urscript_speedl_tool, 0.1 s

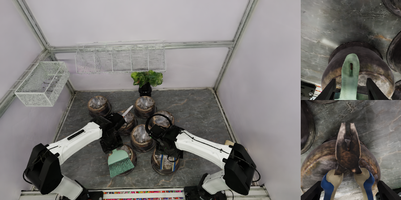R 82 794 319, 6 98 17, 98 -3 -18, 88. L -211 797 342, 1 100 -1, 88 0 48, 49. Camera 893, -2 76 65, 100 2 0

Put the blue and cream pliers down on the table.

speedl(in_tool([0.003, 0.004, 0.000, 0.00, 0.00, 0.00]), a=5) # right
rq_move(129) # right
speedl(in_tool([-0.006, -0.016, 0.002, 0.04, -0.01, 0.03]), a=5) # left
rq_move(240) # left
